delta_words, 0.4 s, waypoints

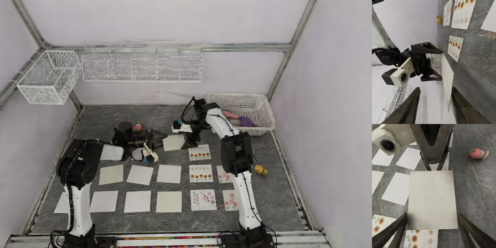R -14 797 544, -66 73 -15, -20 2 98, 88. L -99 773 530, 97 13 20, -14 99 1, 58. Camera 883, 1 78 63, 100 -1 0

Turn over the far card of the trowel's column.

R up 4 tipaway 1 close 2 L right 3 down 14 near 3 tipnear 3 close 1
